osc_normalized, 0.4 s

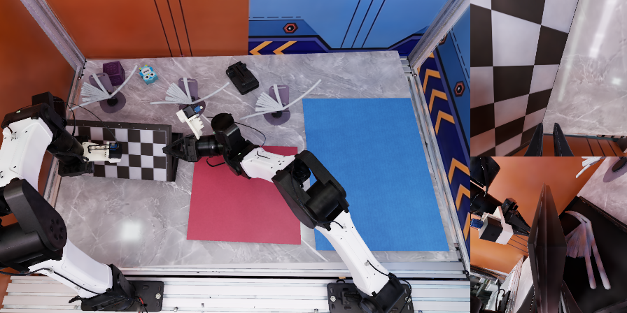R 374 210 88, -3 99 -13, 59 -9 -80, 20. L 313 417 97, -3 -1 -100, -99 -16 3, 12. Camera 18 4 863, 40 3 -92, 1 -100 -2

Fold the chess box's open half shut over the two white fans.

[0.039, 0.022, -0.038, -0.136, 0.246, -0.041, 0.14, 0.036, 0.007, -0.135, -0.005, 0.003, 0.001, 0.93]
